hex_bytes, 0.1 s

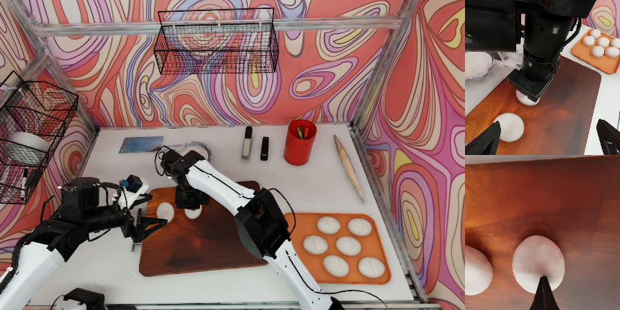R -154 788 426, -9 100 5, 100 8 5, 0. L -235 653 346, 75 51 43, 56 -12 -82, 98. Camera 854, -3 78 63, 100 4 0

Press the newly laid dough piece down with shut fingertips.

80B83576782A8277C4FFF800800800800800800000
